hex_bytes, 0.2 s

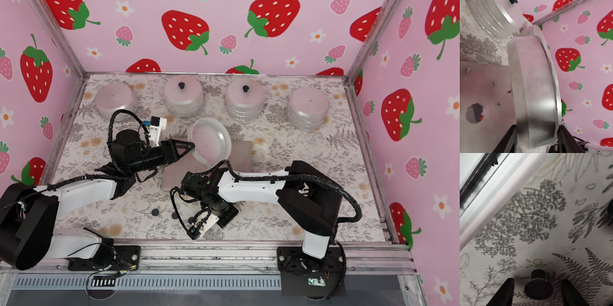R -16 872 269, 1 100 0, -71 1 70, 47. L -113 726 436, 86 24 45, 39 -88 -28, 41. Camera 891, 1 87 50, 100 -2 0

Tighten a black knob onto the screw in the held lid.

8018057FA80080080079F800800800800800800AC5
